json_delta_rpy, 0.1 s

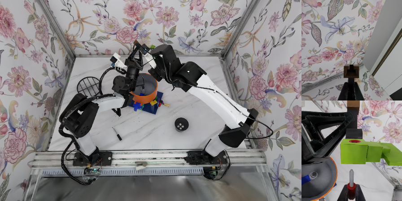R 336 -29 374, 81 25 -53, 53 -70 48, 10. L 411 52 386, 80 -24 55, -53 14 83, 7. Camera -159 4 903, 50 -1 -87, -1 -100 0

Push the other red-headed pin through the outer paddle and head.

{"right": {"position": {"x": -0.2, "y": 0.1, "z": -0.3}, "rotation": {"roll": 0.0, "pitch": 0.3, "yaw": 0.0}, "grip": 0.00}, "left": {"grip": 0.00}}
